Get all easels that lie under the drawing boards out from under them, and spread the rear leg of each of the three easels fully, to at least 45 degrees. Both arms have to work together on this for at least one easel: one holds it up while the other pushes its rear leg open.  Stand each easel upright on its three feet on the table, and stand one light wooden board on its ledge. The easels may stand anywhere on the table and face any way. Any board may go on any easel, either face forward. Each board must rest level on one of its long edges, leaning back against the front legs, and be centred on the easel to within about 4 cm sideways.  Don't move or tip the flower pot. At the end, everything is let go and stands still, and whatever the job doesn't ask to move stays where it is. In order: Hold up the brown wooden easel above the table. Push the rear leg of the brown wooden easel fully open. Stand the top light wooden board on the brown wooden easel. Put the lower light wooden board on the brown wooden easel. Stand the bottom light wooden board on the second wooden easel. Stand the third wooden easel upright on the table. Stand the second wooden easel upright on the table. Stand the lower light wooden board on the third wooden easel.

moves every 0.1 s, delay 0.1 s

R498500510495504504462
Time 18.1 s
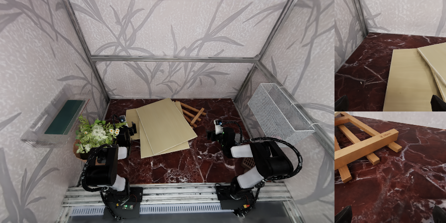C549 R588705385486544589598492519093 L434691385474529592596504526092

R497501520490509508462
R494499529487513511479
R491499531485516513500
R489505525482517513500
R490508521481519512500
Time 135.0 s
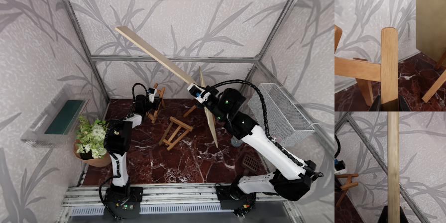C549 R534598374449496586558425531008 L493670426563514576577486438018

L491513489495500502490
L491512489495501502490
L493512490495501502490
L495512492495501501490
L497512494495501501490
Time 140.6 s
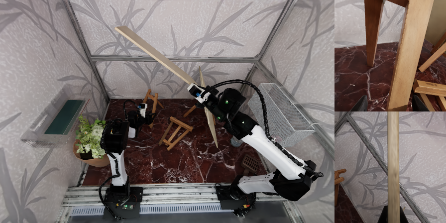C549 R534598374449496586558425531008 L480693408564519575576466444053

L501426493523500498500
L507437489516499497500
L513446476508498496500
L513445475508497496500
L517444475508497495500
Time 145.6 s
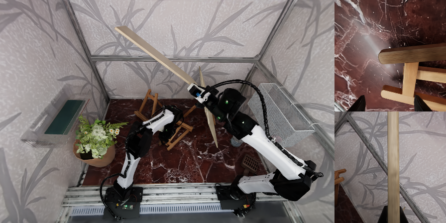C549 R534598374449496586558425531008 L503702357487598485553520582053

L512484518510502493500
L512484518510502493500
L511485517509502494500
L508488513508502495500
L505491509506502496500
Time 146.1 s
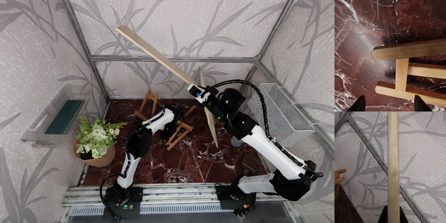C549 R534598374449496586558425531008 L505700360490599490554514583053

L502494505504501498500
L500494503503501499500
L499495501
L499497500
hold
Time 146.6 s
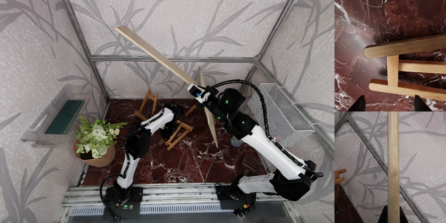C549 R534598374449496586558425531008 L506698362493600493555510583053

hold
hold
L500511500499500499500
L500520502499500497500
L499528501499500497500
L500528501499500497500
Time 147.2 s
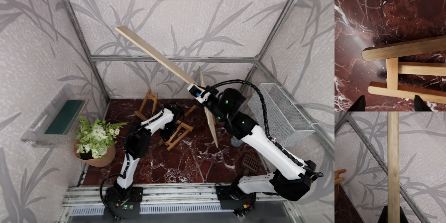C549 R534598374449496586558425531008 L505702362492599493555510583053

L503524501500500496500
L505519501500500496500
L505514500500500496500
L504512500500500497500
L503512499
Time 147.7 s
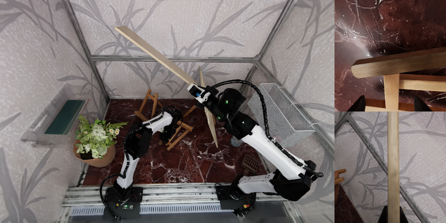C549 R534598374449496586558425531008 L505709362494600494556508583053

L502512498
L502512497
L501513497
L501512497
L501509497
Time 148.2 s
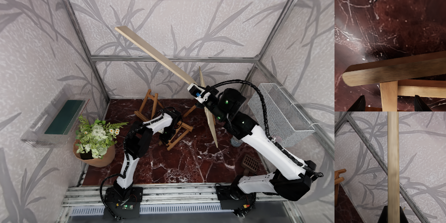C549 R534598374449496586558425531008 L505712362495600495556507583053

L501507497
L501506497
L500506496497500499500
L500505496
L500505497
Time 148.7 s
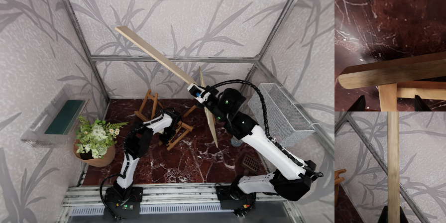C549 R534598374449496586558425531008 L506713362496600495556507583053

L500504498498500500460
L500503499499500500460
L500503500499500500465
L499503500499500501483
L500502500499500501483
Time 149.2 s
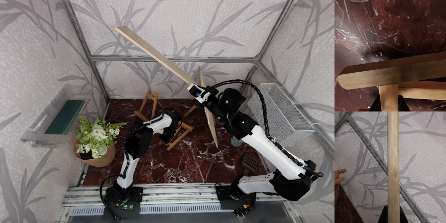C549 R534598374449496586558425531008 L506713362497600494556507583017

L500502500500500501483
L500502500
L500502500
L500502500
L500502500
L499502500
L500502500
L500502500
L500502500
L499502500
L500485501500500500490
L501469501501499499490
L500453500503501498490
L499440499505502497490
L495429496509508496490
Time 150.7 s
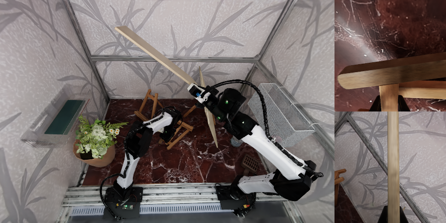C549 R534598374449496586558425531008 L506708362495600492556510582017

L490418493513513495490
L491430494512511495490
L487432493514515495490
L485438491514519496490
L481442488514524497490
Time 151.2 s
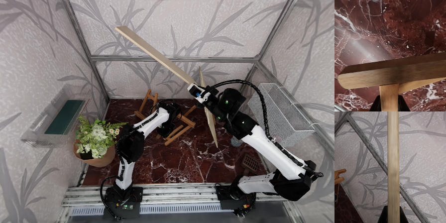C549 R534598374449496586558425531008 L501688360497600503569500573017

L478444486515526498490
L478451487515528499490
L478458489514528499490
L481464491513529500490
L483467493513529499490
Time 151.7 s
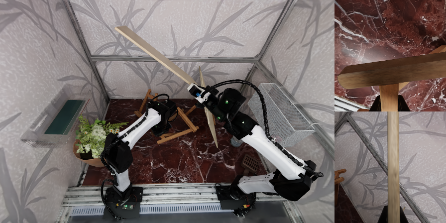C549 R534598374449496586558425531008 L494676355498599513587495549017

L484469495514529499490
L485470496514528499490
L489471498515529498490
L493472500515529498490
L495473502516529497490
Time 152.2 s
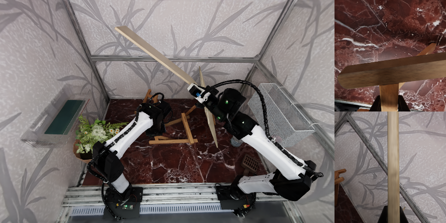C549 R534598374449496586558425531008 L488671351499598519599497517017

L497473503516529497490
L500473504517528497490
L502473504517528497490
L505474505518529496490
L506474505518529496490
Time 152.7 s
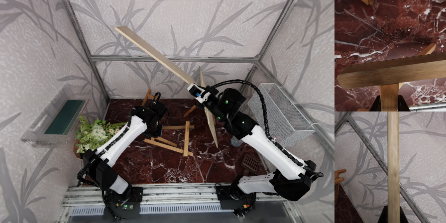C549 R534598374449496586558425531008 L486669350504596526598501483017

L509474506518529496490
L511473507518528496490
L514473507518528496490
L516473507518528496490
L518473506519529495490
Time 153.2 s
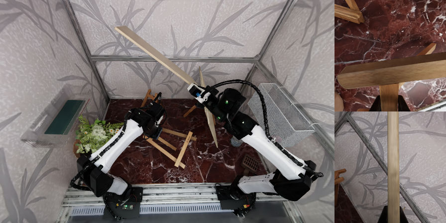C549 R534598374449496586558425531008 L486667351509594533587509452017

L519472506519529495490
L522472505519529495490
L525470506519529494490
L527470505519530494490
L527470505520530494490
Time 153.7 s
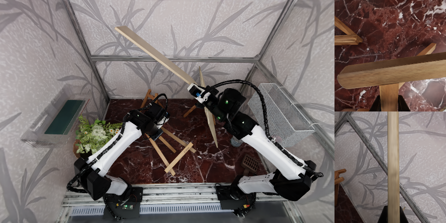C549 R534598374449496586558425531008 L490665353516591539567519428017

L528469504520530494490
L530467503521529493490
L531466503521529493490
L531466503521529493490
L531465503521529493490
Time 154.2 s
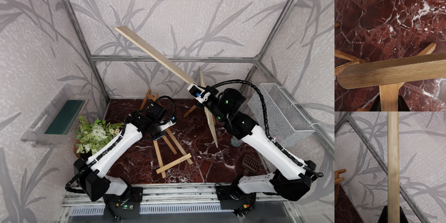C549 R534598374449496586558425531008 L497663354525587543539531414017

L531465502522529493490
L531465502522529494490
L531466501522529494490
L531465501522528494490
L531466501522528494490
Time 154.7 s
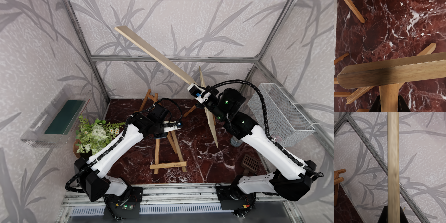C549 R534598374449496586558425531008 L504661355535582545509545411017

L531467502522528494490
L530468503523528495490
L530469504523528495490
L531471505523528496490
L532472507523528496490
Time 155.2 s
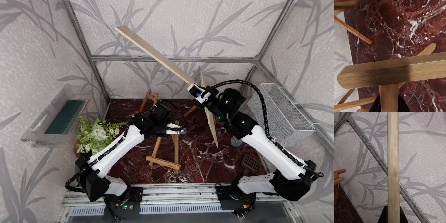C549 R534598374449496586558425531008 L511659356544577546480559421017

L533473509523528496490
L533474511522527496490
L532473511522526496490
L528471510520521494490
L526467509518518492490
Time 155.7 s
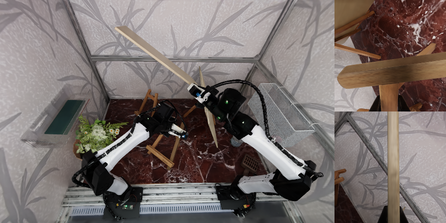C549 R534598374449496586558425531008 L519661360551574544456566440017

L522467508516515492490
L520468508515513492490
L518468508514512492490
L516469508513511492490
L515469509513510492490
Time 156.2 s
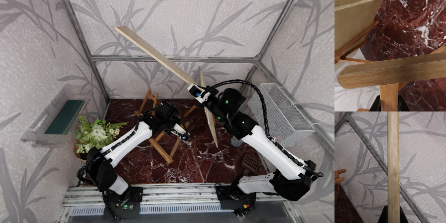C549 R534598374449496586558425531008 L524661362557571542447570452017

L514470509512509492490
L510469508511507492490
L508469506510505492490
L506469505509503492490
L505469504508502492490
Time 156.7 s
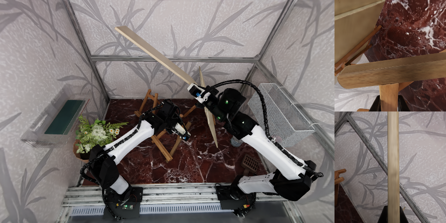C549 R534598374449496586558425531008 L526661363558570541444571457017

L505469504508502491490
L505469504508502492490
L506469504508502492490
L506471502507502492490
L505477500505502493490
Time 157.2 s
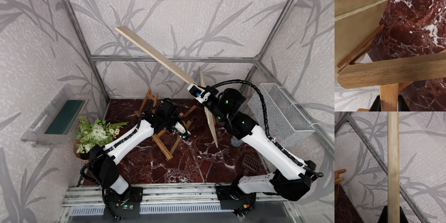C549 R534598374449496586558425531008 L527658365561567543446574460017

L502485498503501495490
L500491498502500497490
L499496499
hold
L499504500
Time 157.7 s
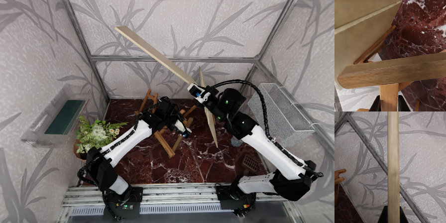C549 R534598374449496586558425531008 L528653365565562545450579464017

L499505499
L499505499
L499505500
L499505500
L499505499
L499505499
L499505500
L500503500
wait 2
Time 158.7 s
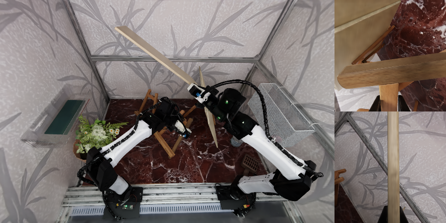C549 R534598374449496586558425531008 L527654365564563544450578463017

hold
L507509502
L513517504499499500490
L513525504
L512529504
L509532504
L507531505
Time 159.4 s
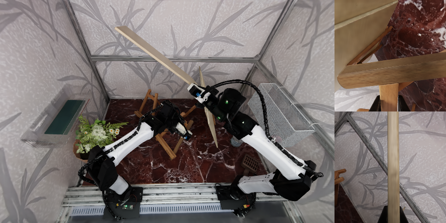C549 R534598374449496586558425531008 L529661365563563544450577461017

L507520505
L503519503
L501519501497500504490
L500519500497500504490
L494518495497500504490
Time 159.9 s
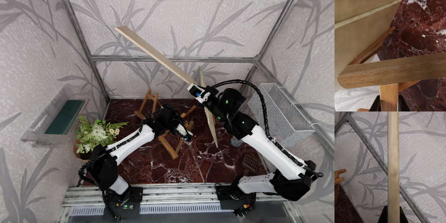C549 R534598374449496586558425531008 L531662366566559547454581464017

L487518490496500505490
L480518485496500505490
L475519481495500506490
L473520481495500506490
L473520482495501506490
